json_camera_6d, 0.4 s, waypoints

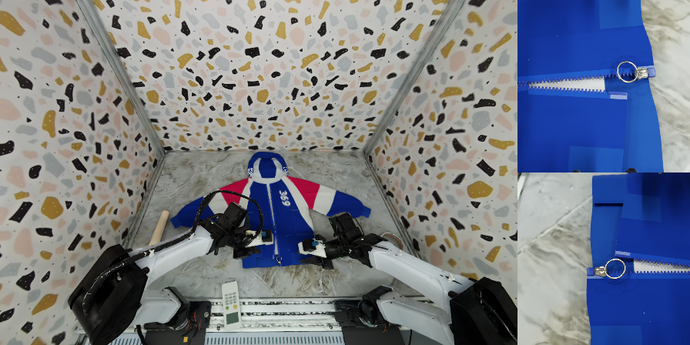R 155 298 688, -79 42 46, -5 -78 63, 27. L -5 272 704, 62 49 61, 0 78 -63, 23. Camera 790, 1 -65 -76
{"right": {"position": [0.155, 0.298, 0.688], "rotation": [-0.617, -0.468, -0.632, -0.051, -0.778, 0.627], "gripper": 0.027}, "left": {"position": [-0.005, 0.272, 0.704], "rotation": [0.782, -0.389, -0.487, -0.003, 0.778, -0.628], "gripper": 0.023}}

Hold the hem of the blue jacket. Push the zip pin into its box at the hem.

{"right": {"position": [0.153, 0.299, 0.682], "rotation": [-0.615, -0.476, -0.628, -0.076, -0.758, 0.648], "gripper": 0.026}, "left": {"position": [-0.002, 0.279, 0.696], "rotation": [0.777, -0.381, -0.501, -0.052, 0.754, -0.654], "gripper": 0.022}}
